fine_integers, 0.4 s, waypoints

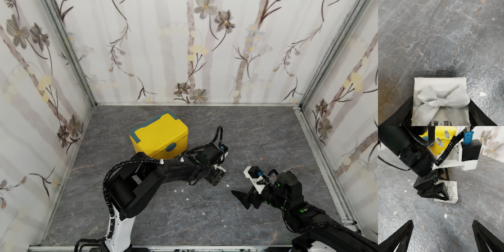R 229 -131 104, 58 68 -44, 76 -65 0, 88. L 323 -40 37, 39 -40 -83, -72 -70 0, 72. Camera -137 79 879, 64 -1 -77, -1 -100 1
22889,-13085,10405,-21271,-9766,-13262,8820,32251,-4040,3713,25828,-10917,7929,7226

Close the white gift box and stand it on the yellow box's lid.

22866,-13067,10401,-21301,-9831,-13110,8810,32267,-2040,16713,25236,-10511,8806,6890
